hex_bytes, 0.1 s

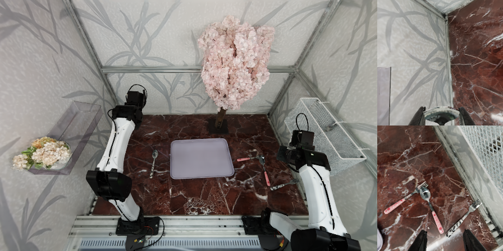R 464 664 360, 32 82 47, 89 -8 -45, 39. L -313 580 512, -54 69 47, 77 64 -5, 37. Camera 890, 0 77 64, 100 1 0

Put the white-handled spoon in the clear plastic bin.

7C27F884081A7DA7CD9578497887A6867837837FFF
